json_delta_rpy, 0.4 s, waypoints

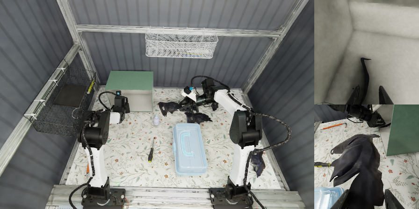R 433 -94 173, 2 87 -48, 99 -10 -14, 45. L 542 286 46, 80 13 -58, 16 -99 1, 24. Camera -114 58 877, 62 -1 -78, -1 -100 1

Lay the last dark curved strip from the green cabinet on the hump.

{"right": {"rotation": {"roll": 0.0, "pitch": 0.1, "yaw": 0.0}, "grip": 0.38}, "left": {"position": {"x": 10.4, "y": 3.5, "z": 3.8}, "rotation": {"roll": 0.9, "pitch": -4.4, "yaw": 0.7}, "grip": 0.26}}
